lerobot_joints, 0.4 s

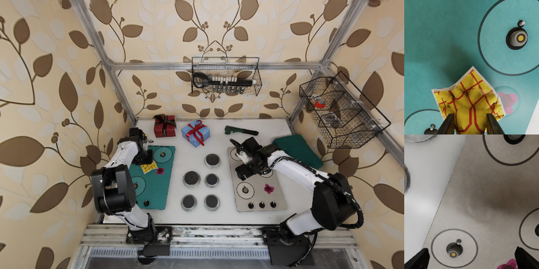R joints 28 88 62 -52 1 1, 269 -161 104, 18 9 -98, 46 -89 0, 93. L joints 11 94 67 -51 1 3, 331 365 101, 21 3 -98, 13 -99 0, 33. Camera -117 54 888, 63 1 -78, 1 -100 -1
{"right_j1.pos": 28.0, "right_j2.pos": 88.1, "right_j3.pos": 61.8, "right_j4.pos": -52.4, "right_j5.pos": 0.8, "right_j6.pos": 0.7, "right_grip.pos": 100, "left_j1.pos": 10.5, "left_j2.pos": 94.0, "left_j3.pos": 67.3, "left_j4.pos": -50.8, "left_j5.pos": 0.7, "left_j6.pos": 3.1, "left_grip.pos": 36}

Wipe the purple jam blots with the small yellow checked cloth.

{"right_j1.pos": 28.0, "right_j2.pos": 88.1, "right_j3.pos": 61.8, "right_j4.pos": -52.4, "right_j5.pos": 0.8, "right_j6.pos": 0.7, "right_grip.pos": 100, "left_j1.pos": 0.9, "left_j2.pos": 91.9, "left_j3.pos": 64.3, "left_j4.pos": -51.3, "left_j5.pos": -0.1, "left_j6.pos": -0.7, "left_grip.pos": 0}
